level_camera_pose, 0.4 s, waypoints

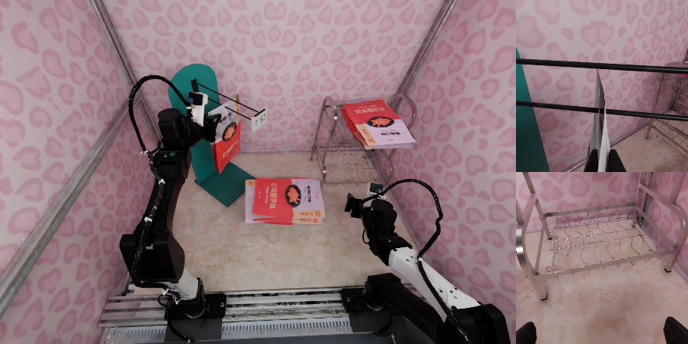R 402 694 473, 17 32 93, 98 0 -18, 92. L -138 420 615, 53 3 84, 85 -2 -53, 9. Camera 870, 0 75 66, 100 0 0
R601673368517532593598500482092 L465605404553503584585498447009

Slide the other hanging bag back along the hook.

R595672368497542591597523492072 L455603412552502585585498448005
